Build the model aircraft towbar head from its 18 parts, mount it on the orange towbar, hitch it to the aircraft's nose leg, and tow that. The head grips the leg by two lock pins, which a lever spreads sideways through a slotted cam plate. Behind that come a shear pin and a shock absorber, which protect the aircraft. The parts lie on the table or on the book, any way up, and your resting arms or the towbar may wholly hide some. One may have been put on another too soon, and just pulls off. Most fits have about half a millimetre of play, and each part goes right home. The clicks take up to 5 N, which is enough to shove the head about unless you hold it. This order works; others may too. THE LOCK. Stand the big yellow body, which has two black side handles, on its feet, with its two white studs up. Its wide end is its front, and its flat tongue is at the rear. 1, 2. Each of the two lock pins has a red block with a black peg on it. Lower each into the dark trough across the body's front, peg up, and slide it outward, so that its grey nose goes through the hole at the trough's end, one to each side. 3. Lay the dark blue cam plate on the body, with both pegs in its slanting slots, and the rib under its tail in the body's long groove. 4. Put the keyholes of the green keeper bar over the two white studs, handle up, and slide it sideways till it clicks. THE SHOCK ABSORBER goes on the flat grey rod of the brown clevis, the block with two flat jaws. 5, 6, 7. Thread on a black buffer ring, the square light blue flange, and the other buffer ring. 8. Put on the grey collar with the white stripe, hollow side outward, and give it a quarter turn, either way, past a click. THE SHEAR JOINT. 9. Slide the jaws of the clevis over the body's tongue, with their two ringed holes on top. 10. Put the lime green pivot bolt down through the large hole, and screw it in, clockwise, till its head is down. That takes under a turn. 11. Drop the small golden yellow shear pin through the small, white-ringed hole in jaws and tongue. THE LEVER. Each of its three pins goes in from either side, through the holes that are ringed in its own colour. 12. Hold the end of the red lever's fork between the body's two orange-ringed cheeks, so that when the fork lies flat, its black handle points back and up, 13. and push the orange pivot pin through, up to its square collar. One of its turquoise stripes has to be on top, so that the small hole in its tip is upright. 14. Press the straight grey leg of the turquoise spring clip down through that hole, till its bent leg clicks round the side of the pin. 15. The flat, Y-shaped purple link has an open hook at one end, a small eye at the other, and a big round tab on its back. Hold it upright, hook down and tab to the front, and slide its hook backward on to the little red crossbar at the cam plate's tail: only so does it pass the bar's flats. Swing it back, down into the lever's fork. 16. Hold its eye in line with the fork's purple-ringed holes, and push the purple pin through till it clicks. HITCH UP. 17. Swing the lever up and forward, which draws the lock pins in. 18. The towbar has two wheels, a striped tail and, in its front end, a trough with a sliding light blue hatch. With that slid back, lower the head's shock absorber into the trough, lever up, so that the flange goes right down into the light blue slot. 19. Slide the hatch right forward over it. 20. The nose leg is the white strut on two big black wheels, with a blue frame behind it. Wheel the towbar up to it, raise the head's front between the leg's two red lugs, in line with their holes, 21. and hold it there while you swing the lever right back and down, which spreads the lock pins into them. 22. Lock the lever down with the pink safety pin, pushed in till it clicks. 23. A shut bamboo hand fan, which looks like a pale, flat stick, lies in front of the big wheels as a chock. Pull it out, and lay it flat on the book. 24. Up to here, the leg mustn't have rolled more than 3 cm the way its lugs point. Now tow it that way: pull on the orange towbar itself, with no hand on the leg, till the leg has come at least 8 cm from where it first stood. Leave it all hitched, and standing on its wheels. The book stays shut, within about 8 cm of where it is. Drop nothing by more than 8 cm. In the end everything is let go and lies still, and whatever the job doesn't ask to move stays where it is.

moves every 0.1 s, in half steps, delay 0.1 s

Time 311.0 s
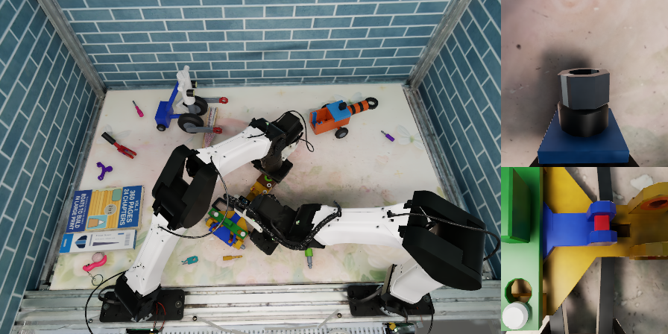C559 R498699320462588527559501580039 L513700363511598515577501436048

R489498505502510500490
R491498505502510500490
R495498505502508502490
R499498508502506502490 L494500497500500502490
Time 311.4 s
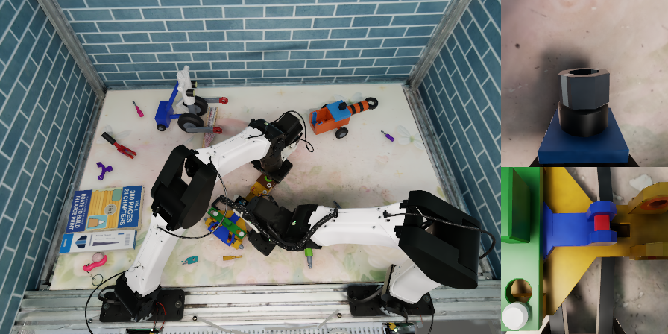C559 R498699320463589528562501579039 L514700363512598515577500436048

R501498510502506502490 L491502493497500504490
R502498512504508501490 L488502484
R503498510504508501490 L487504480495500505490
R501498510504508501490 L489504480495500505490
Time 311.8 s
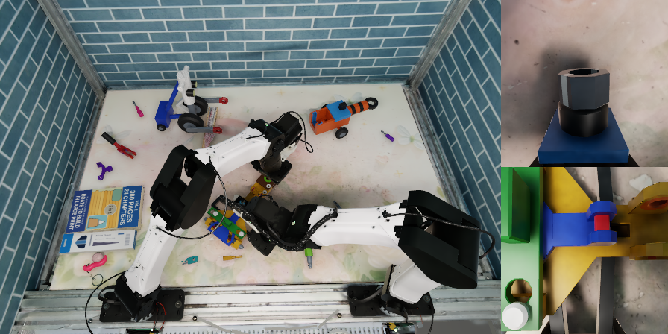C559 R498699320463589528562501579039 L512700362511598514576501436048

R503498510504508501490 L490502486
R503498510504508501490 L486502484
R503498510504508501490 L486502484
R501498510504508501490 L486502484
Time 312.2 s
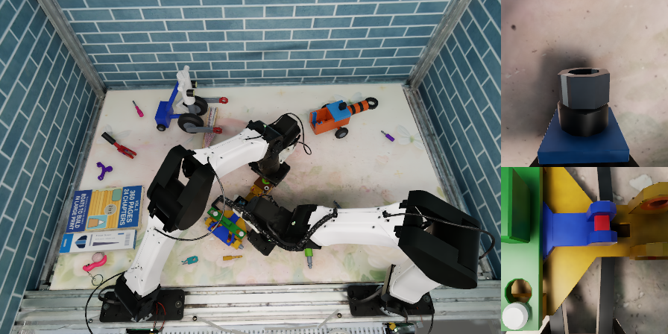C559 R498699320463589528562501579039 L511700361511599513576501436048

R501498508504506501490 L490502488500500502490
R499498506 L491500491
R497498504502504502490 L497500495502500500490
R496498501502502502490 L502498500504500499490
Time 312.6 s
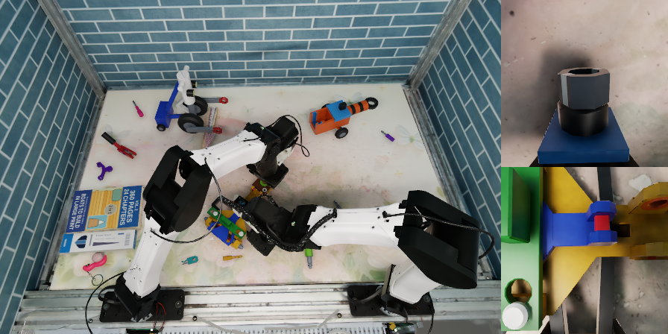C559 R497699320464589528563501578039 L510700359511598514576501436048

R498498502
R498498502
R497498504
R497498504
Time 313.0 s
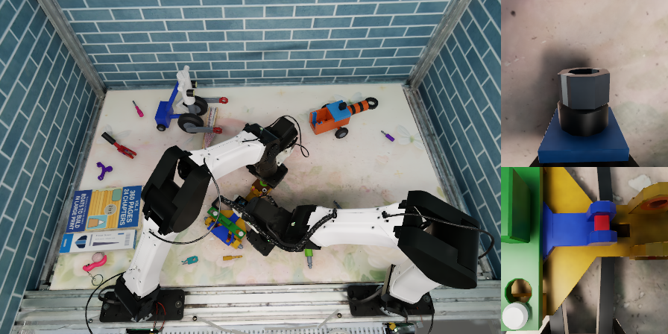C559 R497699320464589529563501578039 L510700359511598515576501435048

R497498504
R498498502
R498498502
R498498502
R497498504
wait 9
R501498504 L504500503
R505498509 L505500505
R508498513 L509500509
R512498518 L514500514
R512498518 L514498514
R513498520 L518498517
R516498518 L518500515
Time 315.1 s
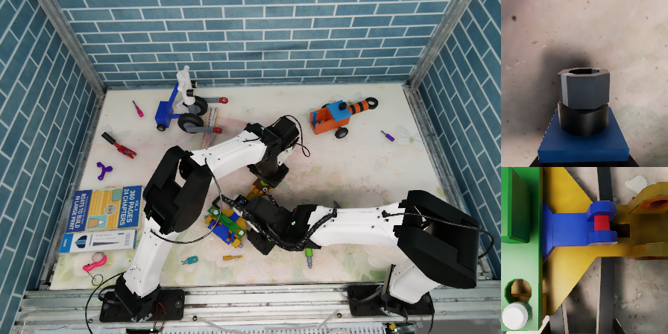C559 R498699320464589529563501577039 L511700360511598515576502435048

R514498516 L516500514
R512498514 L515500510
R510498512 L513500508
R511498510 L513500508
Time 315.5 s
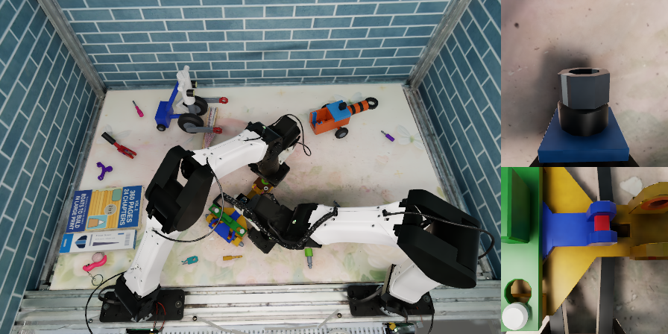C559 R498700321463588529564501577039 L511700361510598515576502436048

R511496510 L513500508
R511498510 L513500508
R511498510 L511500506
R507498505 L508500503
R508498503 L504500501
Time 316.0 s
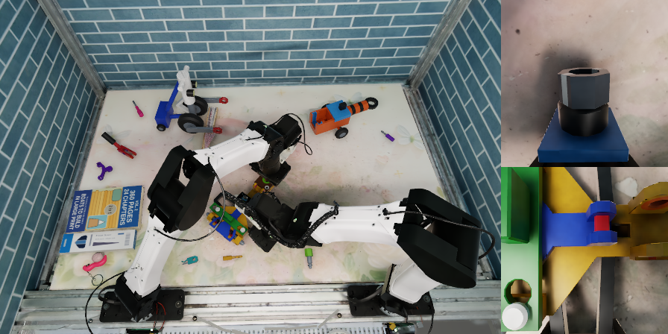C559 R499700322463588529564501577039 L512700362510598515577502436048

R508496503
R506496503
R506498503500496500514 L502500500498500498514
R506498501500496500511 L502500500498500498510
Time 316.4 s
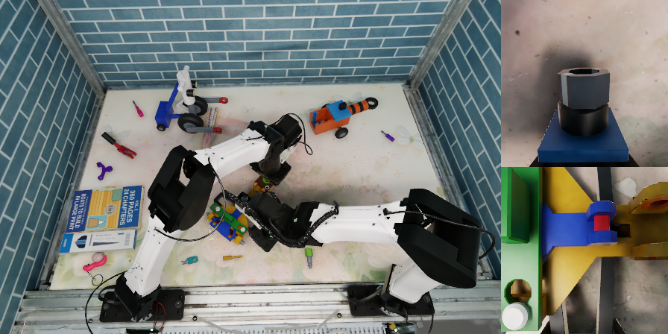C559 R499699323463588530564501577041 L512700362510598515577502436049

R506498501500498500508 L502500500498500498508
R504502484496494497500 L495502505
R504504482495496495500 L493502505
R504504482495496495500 L491502505
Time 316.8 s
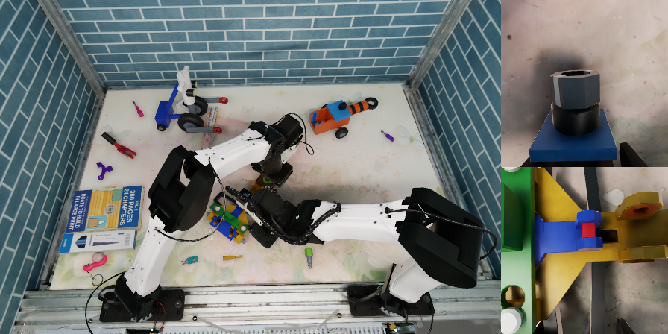C559 R499698325462587532564500577050 L514700361512598515576500435058

R504506482495496495500 L494502503
R504506484495496495500 L495502503
R503490482494498497500 L494486501501500504500
R501474480496500497500 L494470499
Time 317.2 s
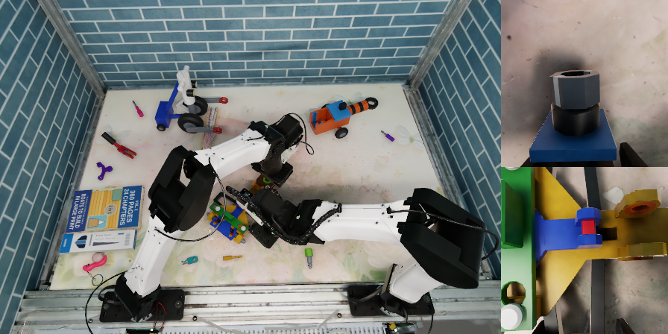C559 R500699324463588531564500577050 L514700361512598515576500435058

R504464472496506499500 L484456498
R504460470496510499500 L474448498502496502500
R517472462492524497500 L457436492
R531488454489534494500 L445418490504494499500
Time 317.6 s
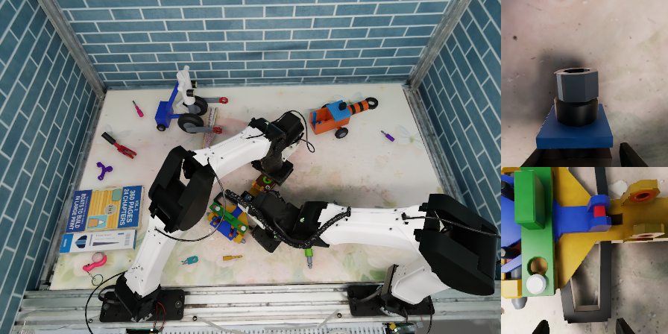C559 R501693319464589530565501576050 L513697361511599513576500435058

R539498451487540494500 L431402486509492495500
R545504454489544492500 L420400481509490495500
R550510459489542490500 L424414479508492497500
R556516461491544491500 L423428475506492499500
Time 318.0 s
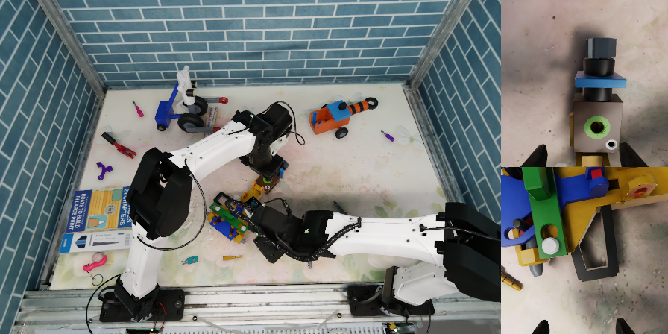C559 R506692312471591531576503565050 L504684359513598518579500439058

R558516464495544491500 L420438469506492499500
R557512466497544492500 L414442464504490499500
R557508470499544492500 L413440461506490497500
R558506474501544492500 L415440460508490497500
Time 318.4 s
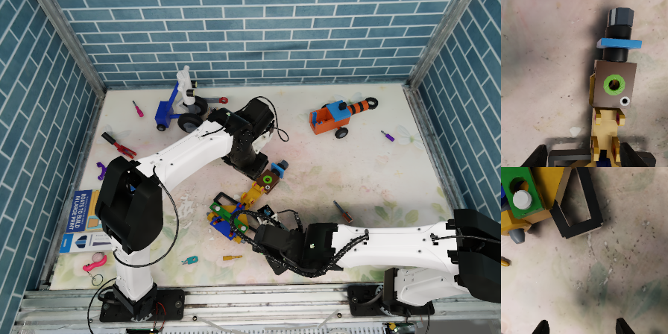C559 R512693305479592532586502551050 L493676355514597520582500443058

R562506476503544492500 L415446456506492497500
R564506479507544493500 L418454452506492497500
R565504483509544495500 L416462448506492497500
R565502485511542495500 L417470444506492497500
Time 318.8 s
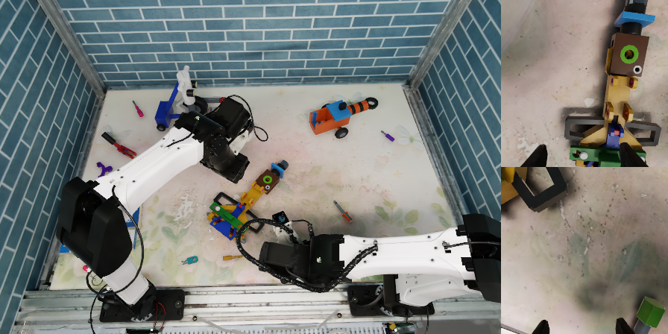C559 R519693300486592536594501535050 L481669348515596524585500448058

R564500489513542496500 L421476442506492497500
R559498494514540498500 L429482446506492497500
R555498498514536498500 L438488451506494499500
R550498501512532498500 L448492456504494499500
